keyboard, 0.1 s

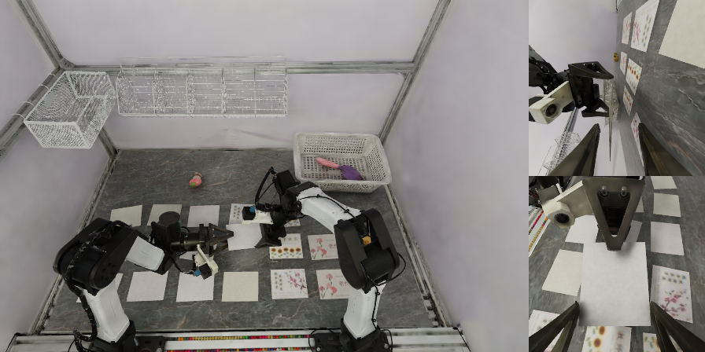R -18 792 412, -67 73 -14, -19 1 98, 88. L -107 800 394, 97 17 17, -16 98 -7, 50. Camera 883, 1 78 63, 100 -1 0

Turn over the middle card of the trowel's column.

R> x3 L> f1
